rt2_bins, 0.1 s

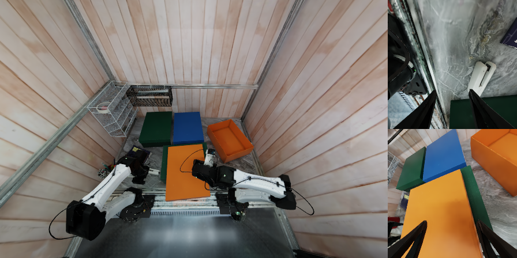R 170 -102 206, 74 23 -64, -5 -92 -39, 90. L 122 276 70, -2 -1 -100, 100 -9 -2, 56. Camera -118 -50 874, 64 -1 -77, -1 -100 0

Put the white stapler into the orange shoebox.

0 128 128 128 128 128 128 4 134 128 127 128 128 126 99
